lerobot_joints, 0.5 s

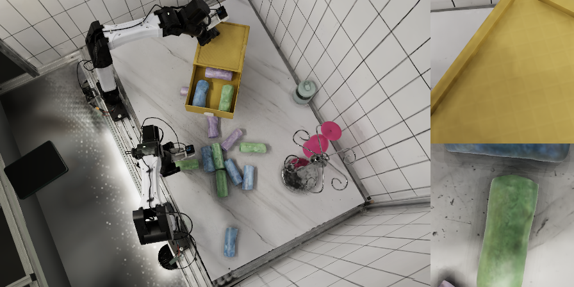R joints 71 85 61 -67 20 83, 131 -89 113, 32 -11 -94, -19 -98 5, 70. L joints -5 101 93 -39 0 0, 486 264 236, 69 -6 -73, -8 -100 0, 0. Camera 163 -364 1391, 10 20 -97, 89 -45 0
{"right_j1.pos": 71.2, "right_j2.pos": 85.2, "right_j3.pos": 61.4, "right_j4.pos": -67.0, "right_j5.pos": 19.8, "right_j6.pos": 82.7, "right_grip.pos": 76, "left_j1.pos": -5.3, "left_j2.pos": 100.6, "left_j3.pos": 92.7, "left_j4.pos": -38.7, "left_j5.pos": -0.4, "left_j6.pos": -0.1, "left_grip.pos": 0}

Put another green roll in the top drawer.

{"right_j1.pos": 72.0, "right_j2.pos": 87.2, "right_j3.pos": 57.3, "right_j4.pos": -62.6, "right_j5.pos": 24.5, "right_j6.pos": 93.9, "right_grip.pos": 75, "left_j1.pos": -5.3, "left_j2.pos": 101.1, "left_j3.pos": 92.6, "left_j4.pos": -40.2, "left_j5.pos": -0.7, "left_j6.pos": 0.1, "left_grip.pos": 0}
